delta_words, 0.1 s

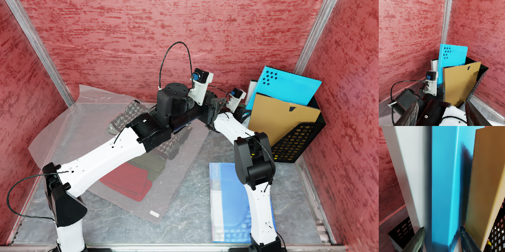R 245 673 647, 90 13 41, 43 -17 -89, 39. L 82 466 500, 72 15 68, 70 -12 -71, 61. Camera 872, 0 77 64, 100 -1 0

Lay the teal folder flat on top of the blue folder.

R right 2 up 7 near 6 tipaway 2 cw 2 tipright 3 open 4 L tipaway 0 close 1
